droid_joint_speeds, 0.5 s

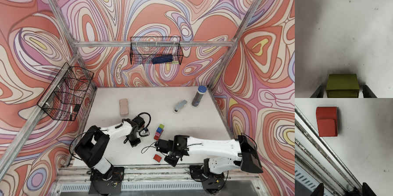R joints 75 81 57 -65 1 19, 62 -84 89, 1 1 -100, 83 -56 0, 52. L joints -38 91 48 -47 -1 20, 192 154 14, -1 2 -100, -85 -53 0, 53. Camera -116 59 876, 64 -1 -77, -2 -100 0

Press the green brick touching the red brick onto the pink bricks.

[0.00, 0.00, 0.00, 0.00, 0.00, 0.00, 0.44, 0.00, 0.01, 0.00, 0.00, 0.00, 0.00, 1.00]
